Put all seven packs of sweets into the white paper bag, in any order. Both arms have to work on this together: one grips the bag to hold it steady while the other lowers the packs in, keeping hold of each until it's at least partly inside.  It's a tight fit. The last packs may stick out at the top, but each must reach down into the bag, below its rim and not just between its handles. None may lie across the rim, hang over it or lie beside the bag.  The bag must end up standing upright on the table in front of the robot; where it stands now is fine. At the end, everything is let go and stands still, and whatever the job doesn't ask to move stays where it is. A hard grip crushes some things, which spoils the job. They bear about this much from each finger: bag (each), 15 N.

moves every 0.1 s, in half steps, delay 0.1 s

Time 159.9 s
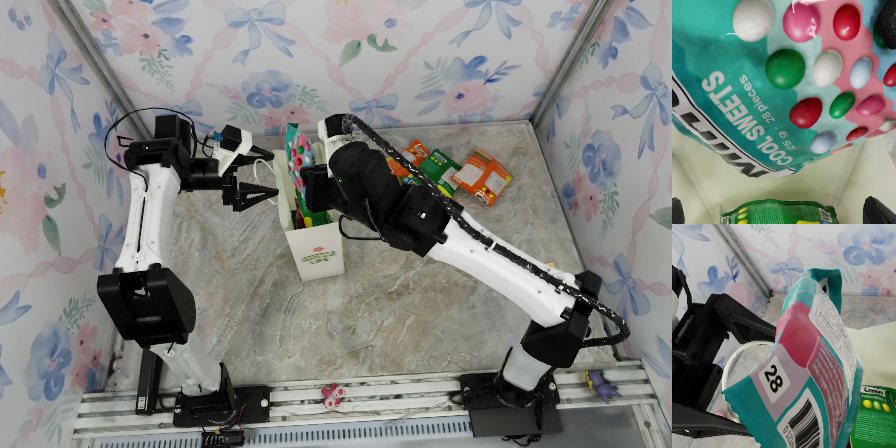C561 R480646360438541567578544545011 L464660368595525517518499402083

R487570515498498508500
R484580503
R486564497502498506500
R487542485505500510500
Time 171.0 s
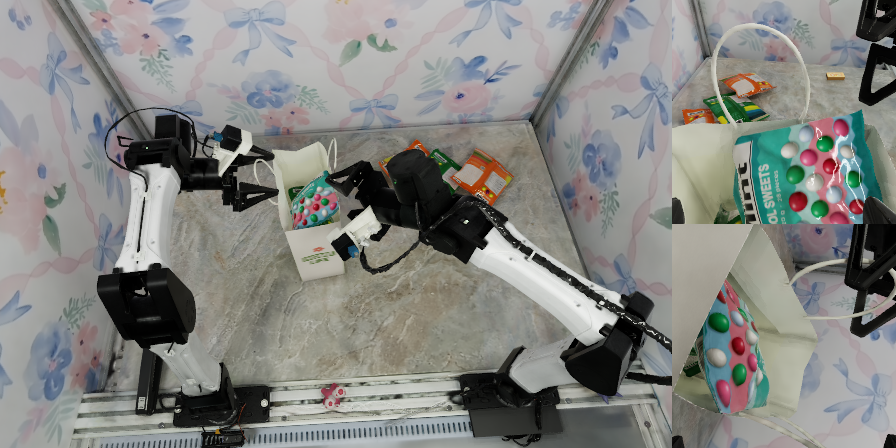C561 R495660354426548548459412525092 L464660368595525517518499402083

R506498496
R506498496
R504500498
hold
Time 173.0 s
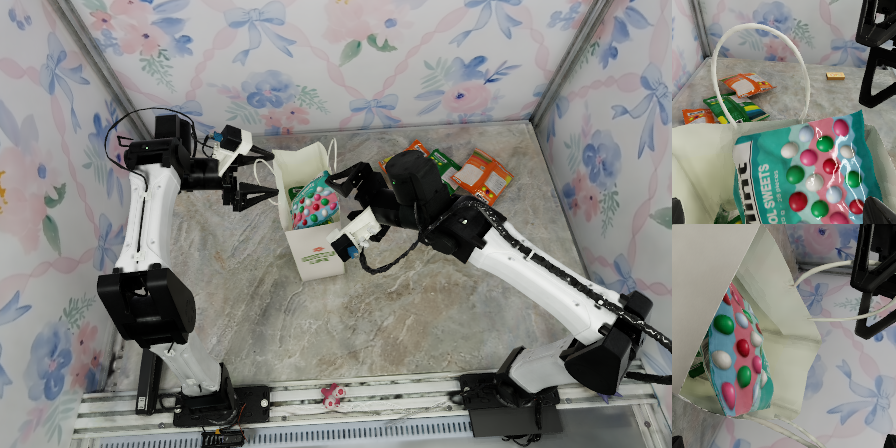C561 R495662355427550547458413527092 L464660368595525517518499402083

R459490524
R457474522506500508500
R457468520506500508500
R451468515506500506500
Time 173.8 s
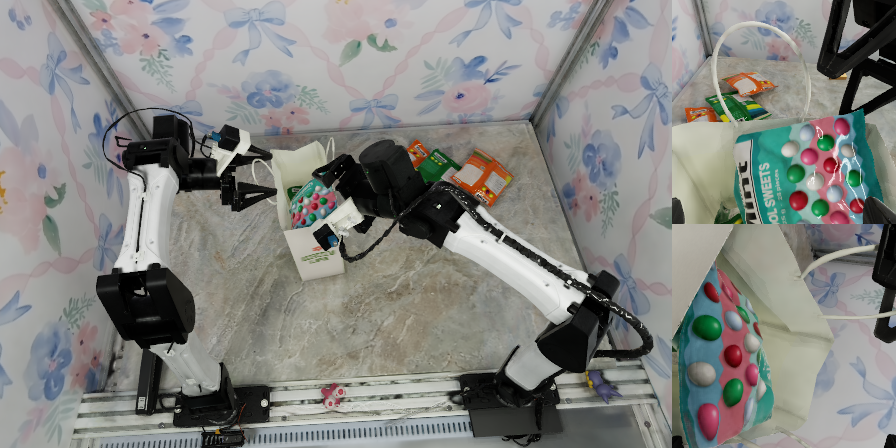C561 R489664360434556550453417530093 L463660369595525518519499402083

R405454489505488522500 L508500498
R399454488505486524500 L512500497
R393452486506486528500 L516498495
R389452484506484530500 L520498493498506498500
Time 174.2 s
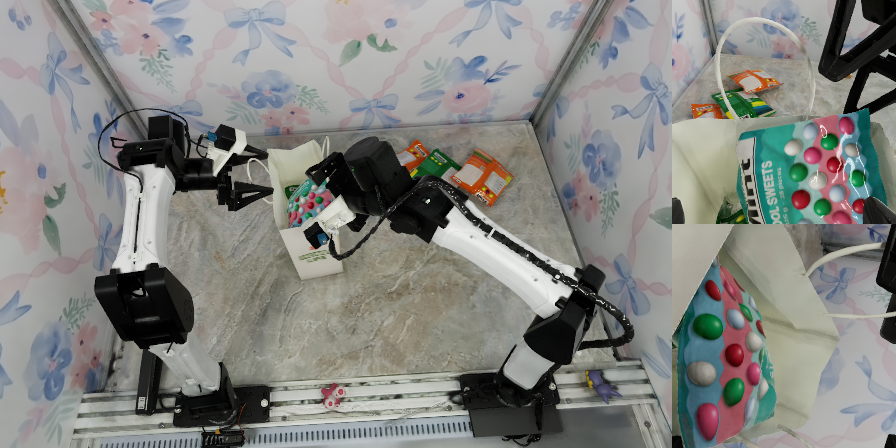C561 R487663361438560551449420531093 L461660369595525520521499402083

R385452483506484532500 L522498493498506498500
R385452483506482534500 L525498491498508496500
R387452483506482536500 L529496490498508496500
R393452484506480538500 L531496486496510496500
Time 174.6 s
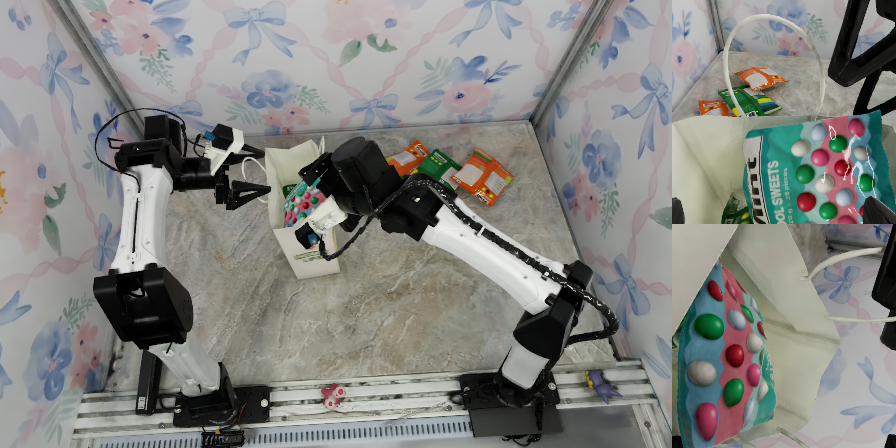C561 R484663360440561552447421532093 L459661370594526522523500403083

R399452484506480538500 L533496484496510494500
R403454486506480538500 L533494482496510494500
R403454486506480536500 L535494482494512494500
R405454487508480537500 L535494480494512494500
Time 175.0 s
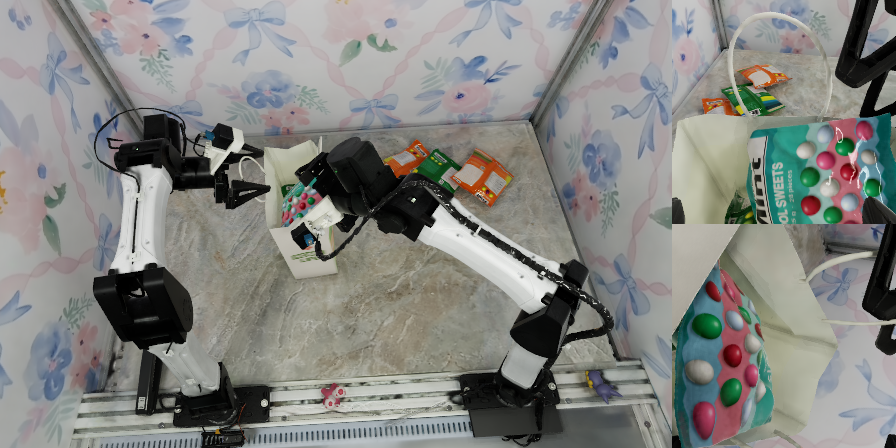C561 R482663360440561552448421532093 L459661371594527523523501403083

R407454487508480537500 L535494480494512492500
R409456487508480537500 L535492480496512492500
R409456487508480537500 L535492480495512490500
R411456487506482536500 L535492480495512490500
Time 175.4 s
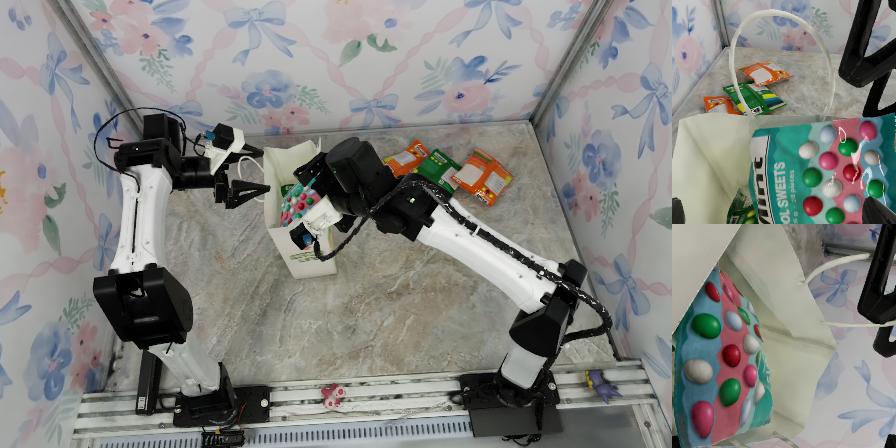C561 R482663360439561552448421532093 L459661371593528523524502403083

R411456487508482537500 L535492480495512490500
R411456487508482535500 L535492480495512490500
R413456487508482535500 L535492478495512490500
R412456489508482535500 L535492478493512490500
R412456489508482535500 L535492478493512490500
R414456489508482535500 L537490478493512490500
R414456489508482535500 L537490478493512490500
R435460488508482535500 L535490478493512490500
R455466489508482535500 L535490478493512490500
R475472489508482535500 L537490478493512488500
R493476490506482530500 L537490478493512488500
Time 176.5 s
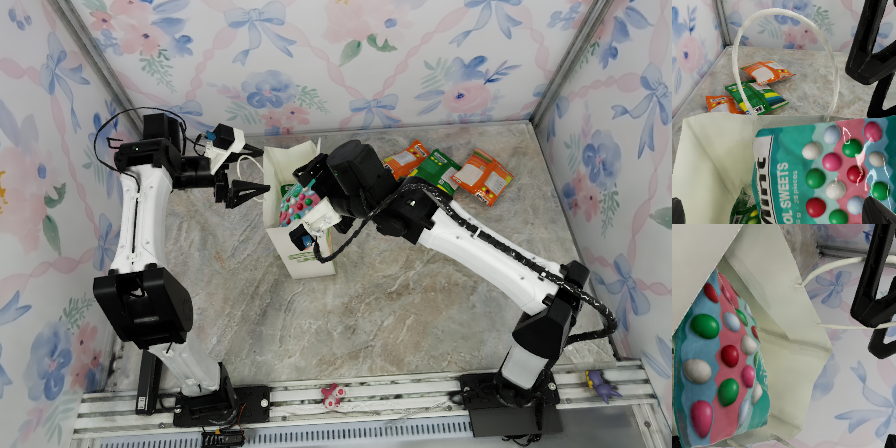C561 R481663360437558552450419531093 L459661371593528523523503403083

R507480488505482524500 L535490478493512488500
R519482491503484520500 L529492478491510489500
R525482487505486516500 L521492479491508489500
R531480486505490512500 L517494481491506489500
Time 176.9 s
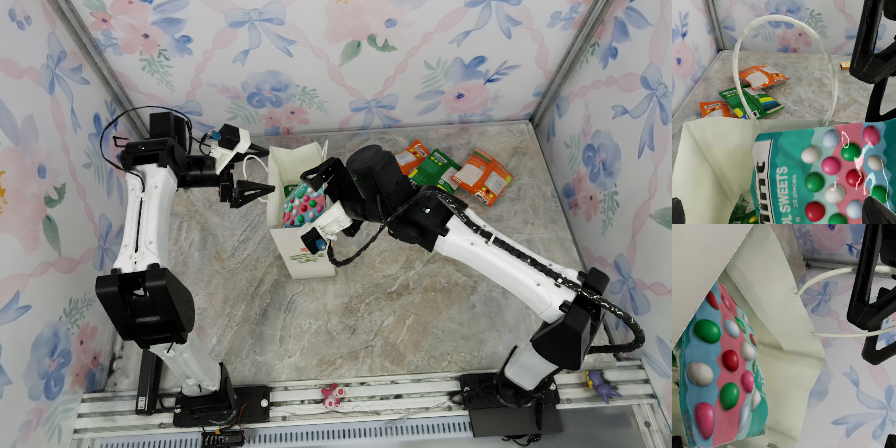C561 R485663358430553548455415529093 L462661371594528521521504402083

R537476486507494510500 L513494483491506489500
R539474488508494508500 L513494483491506489500
R535480492506496506500 L511494483488504491500
R528484496506496504500 L511496485488504491500
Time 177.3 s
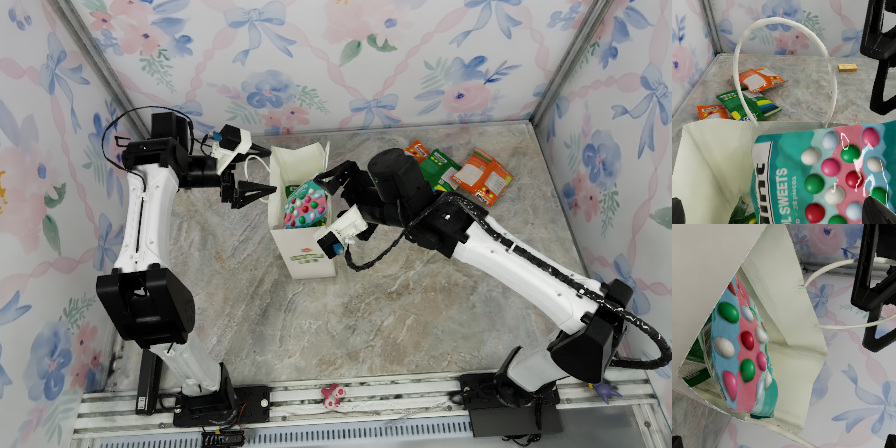C561 R491662356428551547458414528093 L462660370594527520520505402083

R516490497504496504500 L509496486488504491500
R506494496504496502500 L509496486488502491500
R502494498504496502500 L509496486488502493500
R502494498504496502500 L509496486488502493500
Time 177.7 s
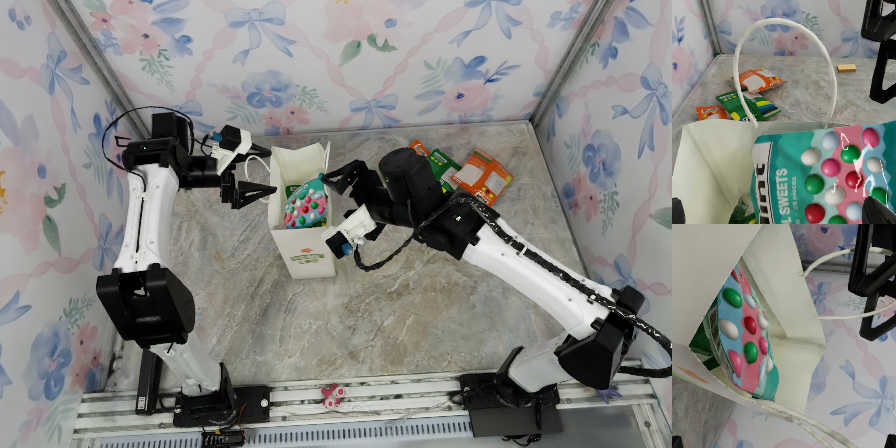C561 R493661355428550547458413528093 L463660370594526520519505402083

R502494498504496502500 L509496486488502493500
R502494500504496502500 L509496486488502493500
R502492500 L509496486488502493500
R502490502 L509496486488502493500
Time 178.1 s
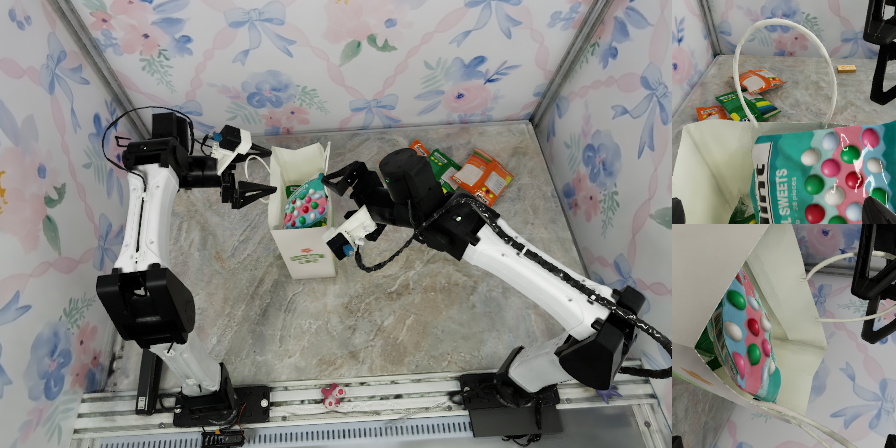C561 R493662355427550547458413527093 L463660370594526520519505402083

R500492500 L509496486488502493500
L509496486488502493500
L509496486488502493500
L509496486488502493500
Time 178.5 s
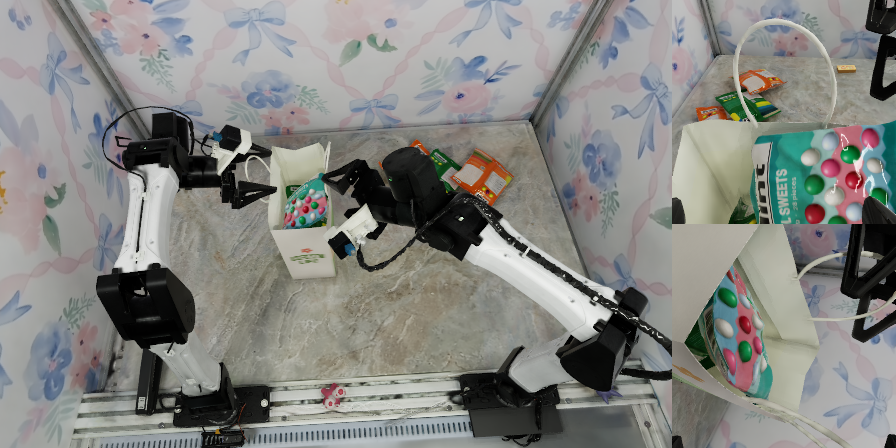C561 R494660355426548547459412525093 L463660370594526520519505402083

L509496486488502493500
L509496486488502493500
L507496486488502493500
L507496486488502493500
L504498492492502496514
L500500498496502498510
L498498500494504496506
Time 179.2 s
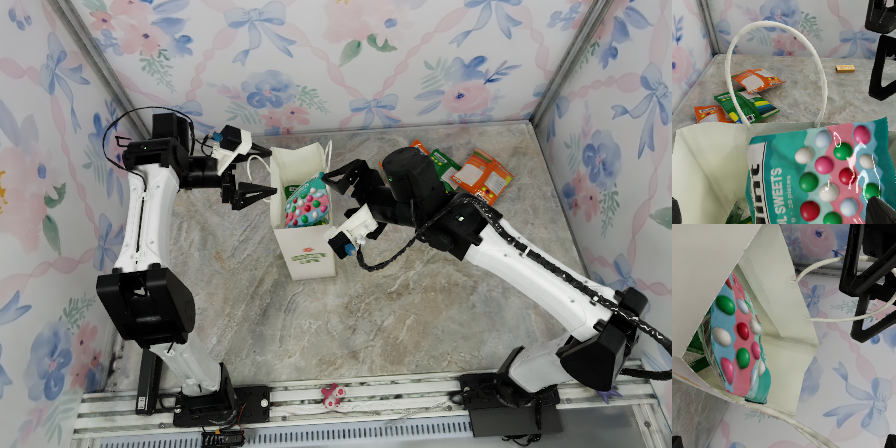C561 R494660355426548547459412525093 L463661370594527519519502402089

L498486504496506492500
L498478502501506490500
L500470498507504490500
L502466494511502491500
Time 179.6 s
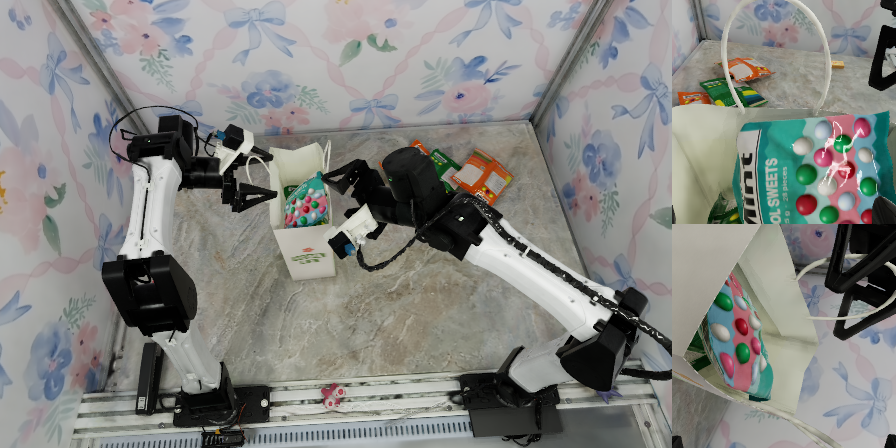C561 R494660355426548547459412525093 L463665371595529515517494402092

L502464498513502491500
L502464498513502491500
L502464498513502491500
L502470498510502493500
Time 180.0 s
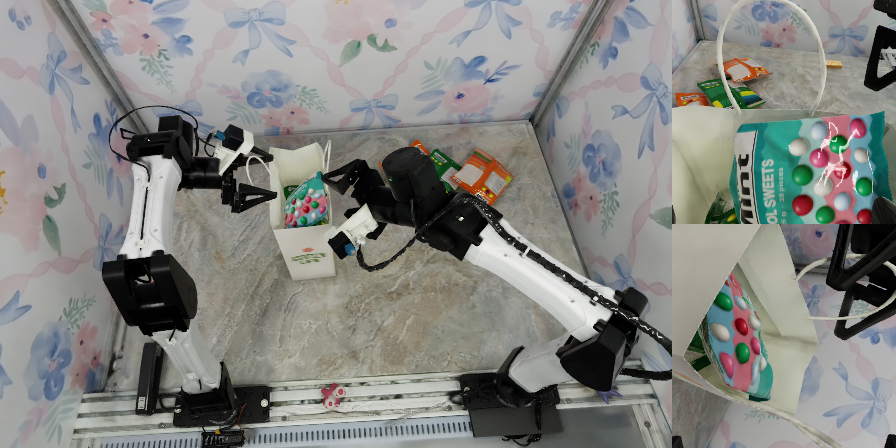C561 R494660355426548547459412525093 L463664370595528514516495401092

L502478498506500492500
L500486498
L500490500
L500494498
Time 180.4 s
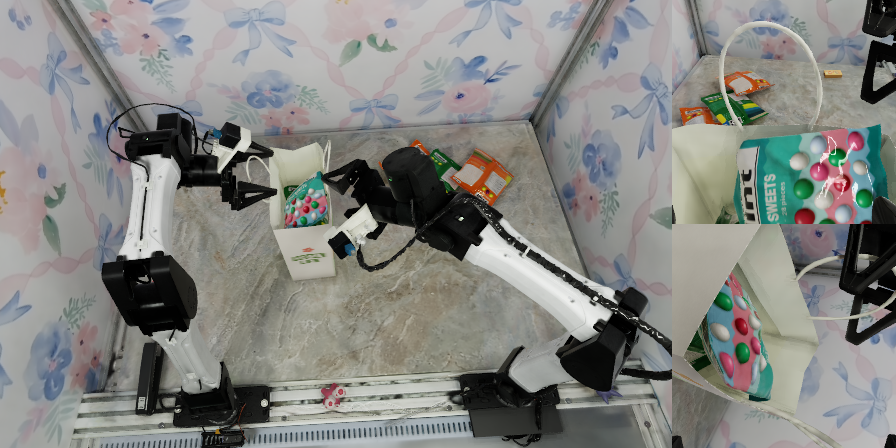C561 R494660355426548547459412525093 L463661370596525515515498401092

L498496498
hold
hold
L498504500
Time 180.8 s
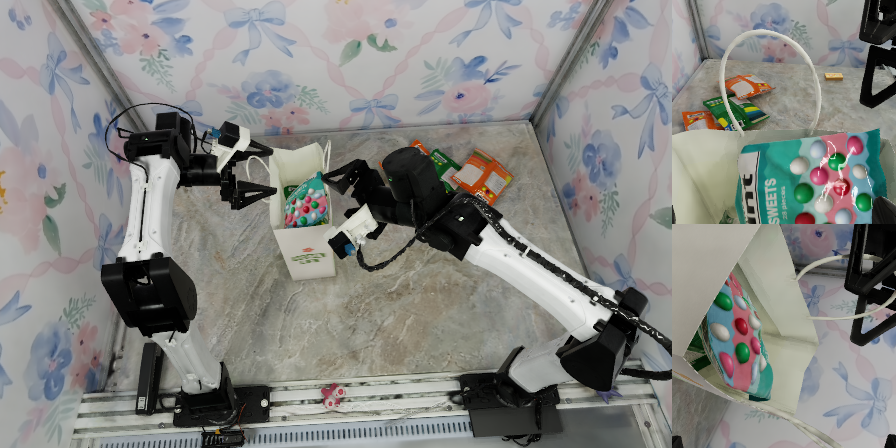C561 R494660355426548547459412525093 L463660370596524515516499401092

L500504500
hold
hold
hold
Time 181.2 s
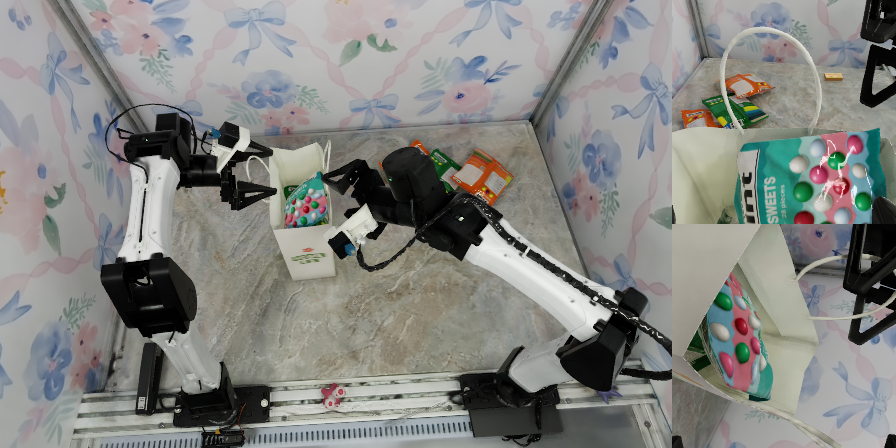C561 R494660355426548547459412525093 L463660370596524515516498401092

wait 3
L490502499500498502500
L480502499500496502500
L476502497
L478502497500494502500
L488502495500498502495
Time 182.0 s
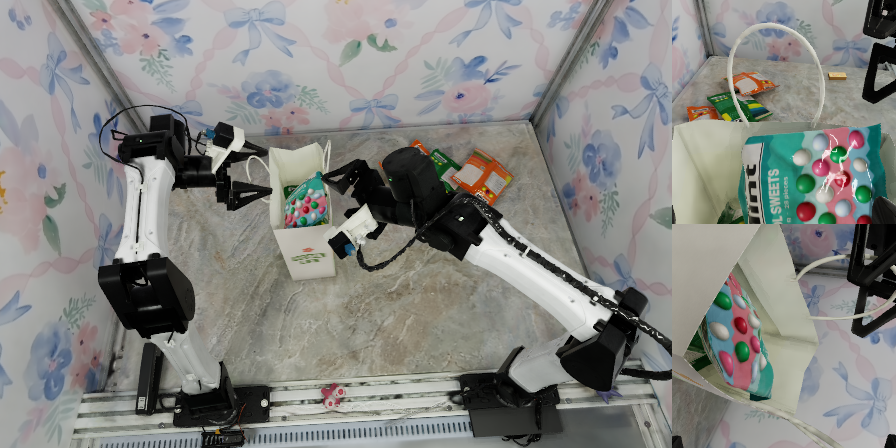C561 R494660355426548547459412525093 L460660370596524517519498402092

L496502496500500502495
L498502498500500502495
L500504500500500502495
L500504500500500502495
